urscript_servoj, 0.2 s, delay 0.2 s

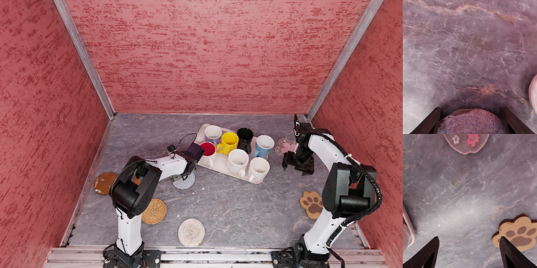R joints -6 105 81 -66 3 15, 332 -348 85, -1 -8 -100, -36 -93 7, 75. L joints -32 111 67 -31 -27 -62, 372 164 15, 43 27 -86, 55 -84 1, 76. Camera -119 62 883, 63 0 -77, 0 -100 1
servoj([-0.0977, 1.8284, 1.4147, -1.1560, 0.0557, 0.2569]) # right
rq_move(55) # right
servoj([-0.5516, 1.9449, 1.1771, -0.5442, -0.4735, -1.0807]) # left
rq_move(53) # left

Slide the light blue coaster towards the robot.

servoj([-0.8113, 2.0816, 1.4016, -0.8630, -0.4193, -1.4656]) # left
rq_move(55) # left
